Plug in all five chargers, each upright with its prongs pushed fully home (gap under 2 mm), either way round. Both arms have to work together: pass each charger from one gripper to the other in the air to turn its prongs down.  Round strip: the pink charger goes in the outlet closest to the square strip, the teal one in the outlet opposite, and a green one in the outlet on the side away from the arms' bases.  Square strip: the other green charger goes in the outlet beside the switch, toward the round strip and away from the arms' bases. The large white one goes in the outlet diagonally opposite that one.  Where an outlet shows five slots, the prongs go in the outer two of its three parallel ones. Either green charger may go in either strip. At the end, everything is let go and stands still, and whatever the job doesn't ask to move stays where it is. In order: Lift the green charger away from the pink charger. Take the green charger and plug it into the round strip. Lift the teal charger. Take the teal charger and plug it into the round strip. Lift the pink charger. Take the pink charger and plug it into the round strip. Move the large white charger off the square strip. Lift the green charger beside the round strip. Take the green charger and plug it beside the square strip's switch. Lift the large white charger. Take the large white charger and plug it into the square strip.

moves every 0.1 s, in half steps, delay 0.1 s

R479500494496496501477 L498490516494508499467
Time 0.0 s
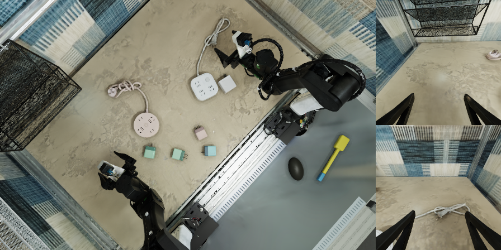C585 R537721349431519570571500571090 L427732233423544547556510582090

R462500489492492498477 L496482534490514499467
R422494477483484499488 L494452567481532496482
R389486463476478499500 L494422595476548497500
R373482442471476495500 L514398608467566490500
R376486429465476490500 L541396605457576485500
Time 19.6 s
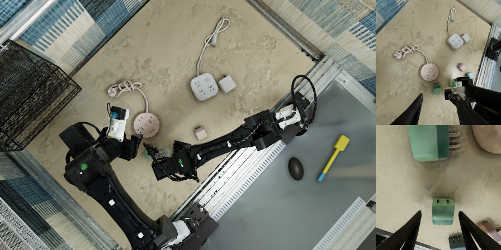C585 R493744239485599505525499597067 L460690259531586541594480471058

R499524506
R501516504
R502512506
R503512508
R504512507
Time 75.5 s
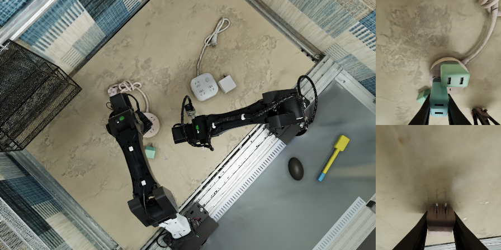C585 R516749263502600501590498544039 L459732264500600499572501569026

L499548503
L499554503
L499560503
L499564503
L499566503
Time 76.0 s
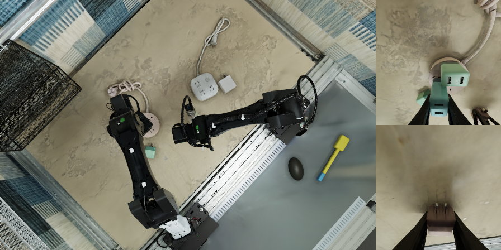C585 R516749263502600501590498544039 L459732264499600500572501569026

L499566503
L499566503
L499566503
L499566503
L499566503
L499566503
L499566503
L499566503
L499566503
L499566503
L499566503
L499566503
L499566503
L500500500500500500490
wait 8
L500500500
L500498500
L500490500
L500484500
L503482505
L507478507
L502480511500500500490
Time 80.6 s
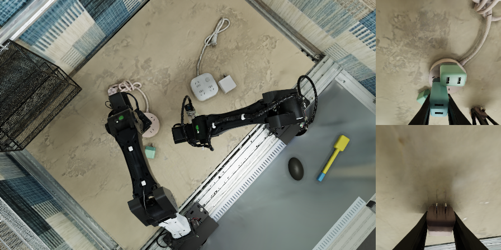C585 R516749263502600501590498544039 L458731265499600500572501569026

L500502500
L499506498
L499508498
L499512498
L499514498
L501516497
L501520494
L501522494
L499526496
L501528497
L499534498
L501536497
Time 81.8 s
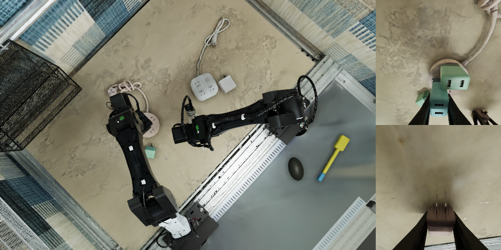C585 R516749263502600501590498544039 L459733265499600499572501569026

L499536498
L501532497
L501536497
L501542497
L501546497
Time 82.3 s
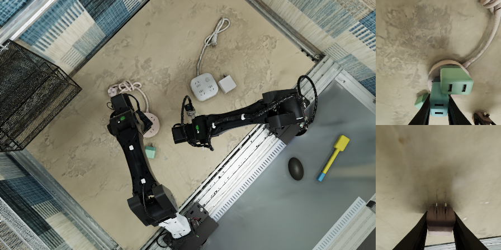C585 R516749263502600501590498544039 L459735265499600500572501569026

L501544497
L501538497
L501538497
L501538497
L501538497
L501538497
L501538497
L501538497
L501538497
L501538497
L501538497
L501538497
L501538497
L501538497
R501480497 L499522498498500501514
R501458497 L500504500500500500508
R499436498 L500494500500500500507
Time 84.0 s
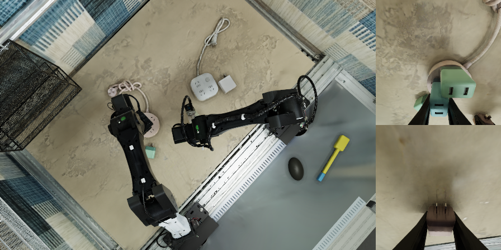C585 R516748263502600501590498544039 L459736265499600500572501569031

R502422499 L502480499
R499424496491508501490 L501468502
R494428492482514502490 L502460499
R475430483462532504490 L504452495
R454430478445546503490 L506446494
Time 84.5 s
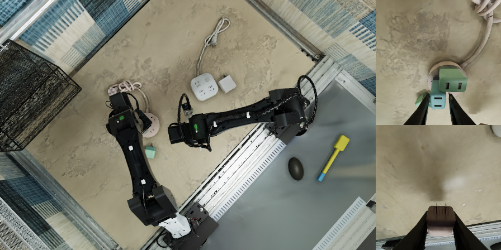C585 R513738261501600496591501541039 L458732266499600501572500569034

R433422475428558504490 L506436494
R422418470417562502490 L506430491
R422418473408558499490 L511440488498498497500
R420414476404554496490 L516454485499496496500
R428412485410544497490 L529456478506488494500
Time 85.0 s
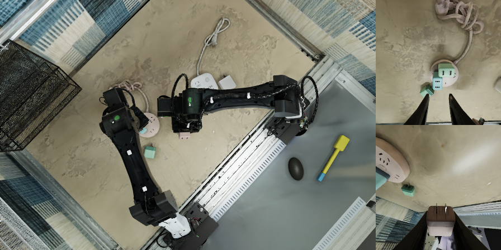C585 R499724262488590458599513501039 L457719267497600503572500569034

R433406489415536501490 L540442481517482493500
R451416487430524503490 L557414477533472492500
R463428488445516503490 L571390477548464490500
R476450485462508504490 L586384474561456484500
R485466481474502505490 L597388476568454476500
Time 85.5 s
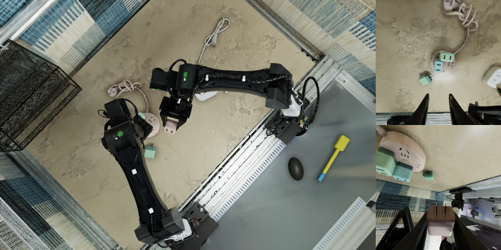C585 R488712265475568431596507472039 L464708260500599513561490579034

R491478482483498504490 L597414479567458470500
R493482486487498506490 L589432489563462468500
R492486488489498505490 L572458503555470471500
R495486489492498506490 L559474514547478474500
R496488491493498504490 L544488526537486480500
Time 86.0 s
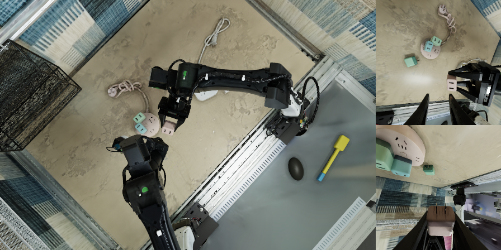C585 R487710264474563427595506470039 L480696250505590544537458583034

R497492495495498503490 L533494536531490485500
R498496497 L522492536524496489500
L516488528520498494500
L512482521518502495500
L512484518515502497500
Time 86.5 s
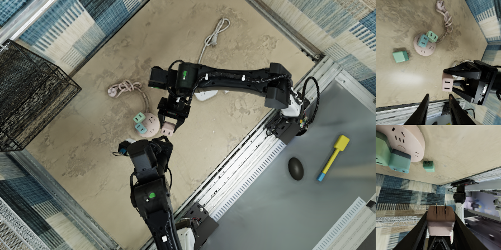C585 R486709263473560425595506471039 L484697252507585552528449581034

L512486514515504497500
L513486513513504498500
L511486509513504498500
L508488509509502499500
L504492507
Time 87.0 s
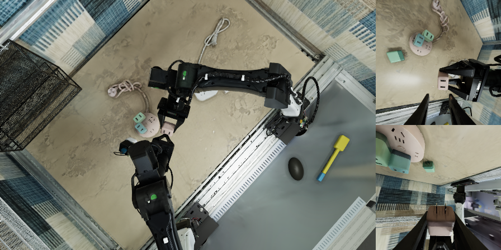C585 R486709263473560425595506471039 L485696254508583556528444578034

L501498504
hold
hold
hold
hold
L499512510500502500523
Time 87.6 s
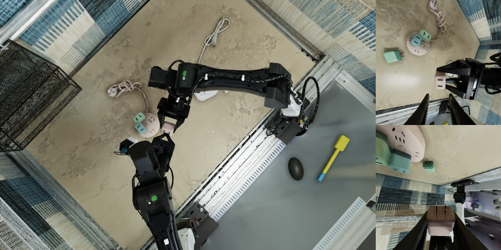C585 R486709263473560425595506471039 L485695254509581557528443577034

L503522522503502501523
L503532527503502501513
L504538528
L502534528
L499530527
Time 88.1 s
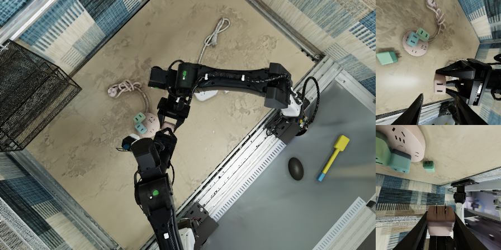C585 R486709263473560425595506471039 L486699257510581558529442576056

L499530524
L498532523
L498532523
L497532521
L496524515
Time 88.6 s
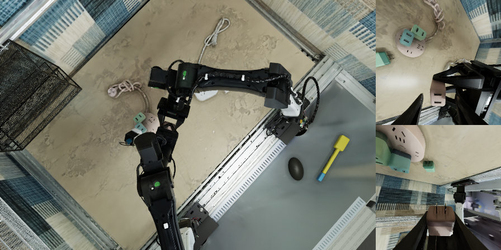C585 R486709263473560425595506471039 L487703261511580559529441575056

L494518509
L493512504
L492512503
L493514500
L493514500
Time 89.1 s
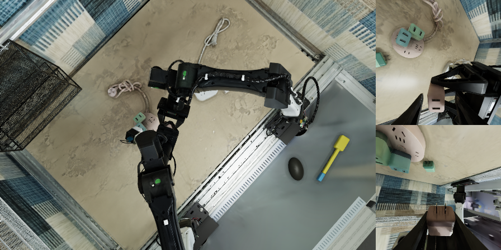C585 R486709263473560425595506471039 L487704263511580560529440575056

L494512499
L497510499
L497504499
hold
hold
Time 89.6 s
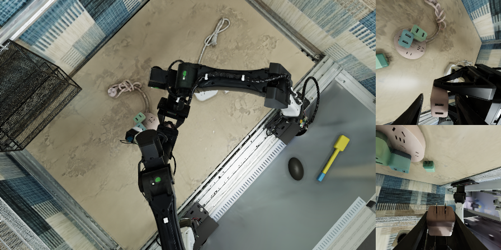C585 R486709263473560425595506471039 L487706263509581558529442576056

hold
L500500500499500498460
L500500500499500498460
L500498500500500500462
L502498499500502500475
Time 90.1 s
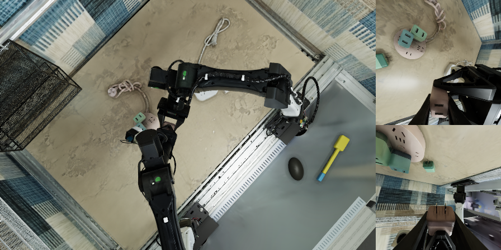C585 R486709263473560425595506471039 L487706263509581558529442576026

L502498499500502500475
L502500499500502500475
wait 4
R500500500500500500527
R500498500500500500527
R500498500500500500524
hold
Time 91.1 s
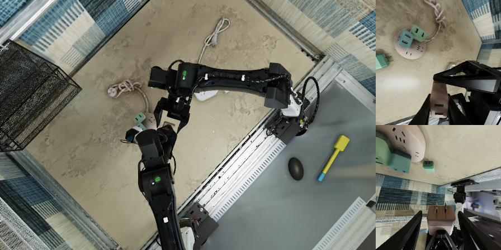C585 R486709263473560425595507471064 L487706263509581558530442576026

hold
hold
R507490514
R513478530
R516466542
R520462552
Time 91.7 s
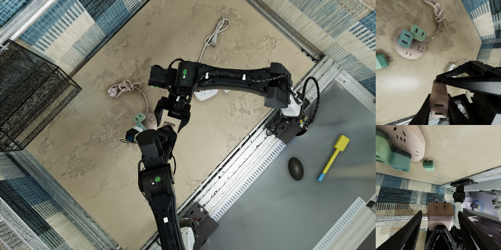C585 R487707265473561425596507471064 L487706263510581558530442576026

R525476546505494504500 L494498509492502503490
R530492535509488506500 L485498517484506508490
R541516537525472520500 L473498535469518518490
R550526546540460536500 L462498540460526526490
R563536559558442551500 L456514534446538534490
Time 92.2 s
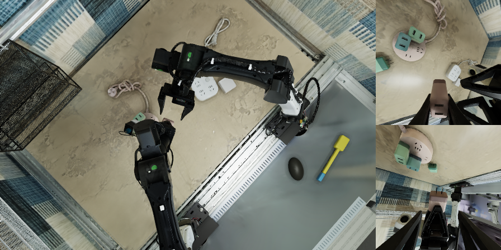C585 R490703275473564428596516478064 L485706268510586550535450579026

R576540567570428559500 L453532516434546534490
R581534576576416565500 L458548492430550532490
R583532575580406562500 L462554472431550526490
R585536574579398558500 L471548452439542521490
R583542575577392552500 L475538452448536515490
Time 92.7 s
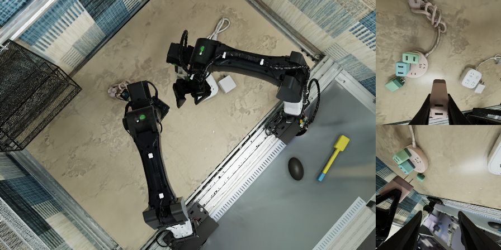C585 R505712286479581445585543531064 L477713279505598519562482577026

R586544575575386544500 L476532453462526511490
R587542577573382538500 L476530461472518509490
R590542575570376530500 L469540468481510508490
R593542572568374522500 L463552474486506507490
R594546570562374514500 L457560475487502506490
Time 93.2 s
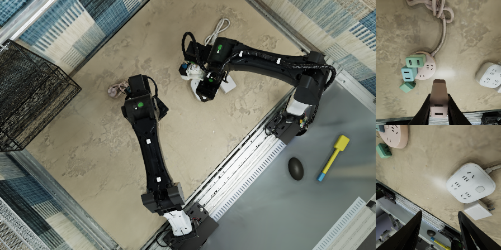C585 R523722298489595469531532589064 L475719276504600503573496569026

R596548569557374506500 L454554485493500507490
R584550562548388500500 L466534492496500508490
R574552554541400497500 L476522492496500508490
R550546539529428497500 L484514491494500506490
R533540528521450498500 L487512487492500506490
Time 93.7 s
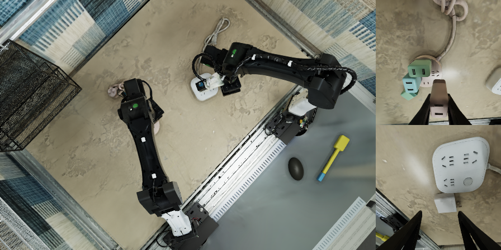C585 R540732308501600492465508593064 L470726275503600502573497568026

R513522520516470502500 L487512484491500504490
R507510514509484503500 L489512483489500505490
R506502508507492503500 L490510485491500504490
R508500504 L492504488495498503490
R511500502 L495500489
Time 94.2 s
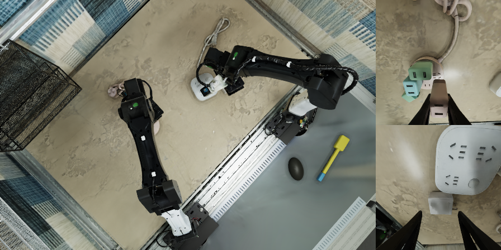C585 R541736310501600498449503586064 L469727275501600500573499568026

R513500501 L497498492
R512500499 L501496494
R507500500 L502494499
R504502499 L502494499
L502494499
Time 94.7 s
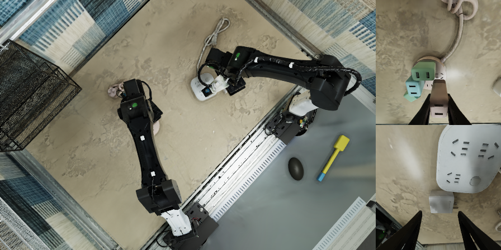C585 R542736310501600499449502586064 L468728274500600499573501568026

L503494501
L503494501
L502494499
L503494501
L503494501
L501494502
L501494502
R498512504500496500516 L497498502502500503490
R497526507500492500516 L492502503503500505490
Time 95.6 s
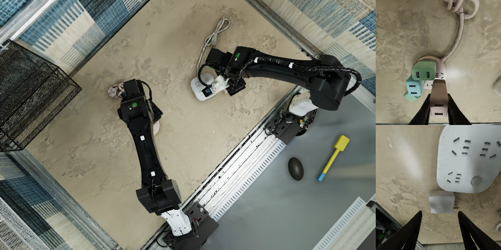C585 R543736310501600499449502586068 L468728273501600498573501568026

R497538507499494498508 L489502505504498507490
R496546505499494498500 L485498510508498509490
R494550502 L483498511510498508490
R496550501 L485498510510498508490
R496546501 L485500510507498507490
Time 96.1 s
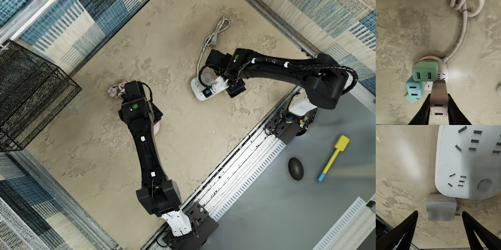C585 R543742311501600499447501585080 L468730272499600498573502568026

R496544501 L486502512506498506490
R496532501 L486500512506498506490
R496522501 L488500508505498504490
R496514501 L488500508
R497514499 L490498507
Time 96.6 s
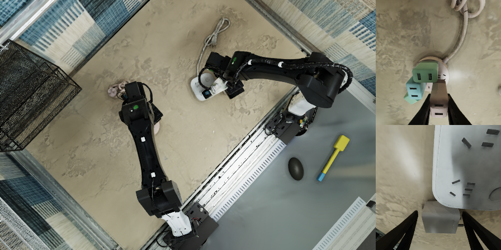C585 R543746311500600499447500585080 L468730272498600499573502568026

R502514499 L488496508
R502510499 L490496507
R502506499 L493496504
L498496504
L499498503
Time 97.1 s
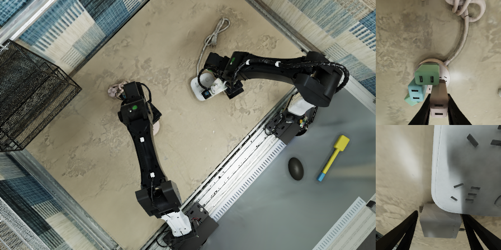C585 R543748311501600499446502584080 L466730273497600500572502569026

hold
hold
hold
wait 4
R500498500500500500460 L501500502
R500500500500500500460 L499502503
